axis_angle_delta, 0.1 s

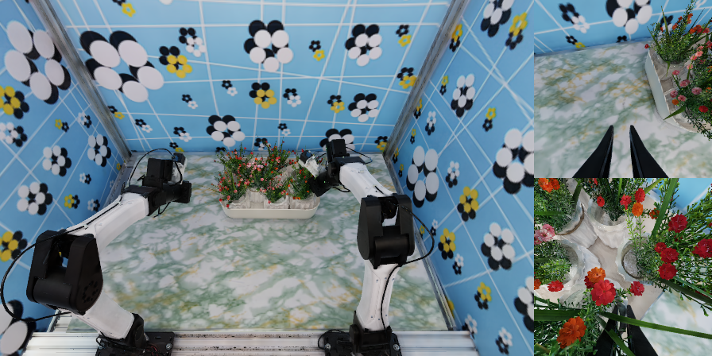R 478 -205 111, 38 36 -85, 66 -76 -3, 11. L 439 227 152, 68 -12 -73, -17 -98 0, 23. Camera -121 -57 882, 64 1 -77, 1 -100 -1

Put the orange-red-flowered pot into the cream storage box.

right position: 0.5 0.0 -2.3; rotation: 0.05 -1.00 0.00 1.6; gripper: 0.0
left position: 0.0 0.0 0.0; gripper: 2.3
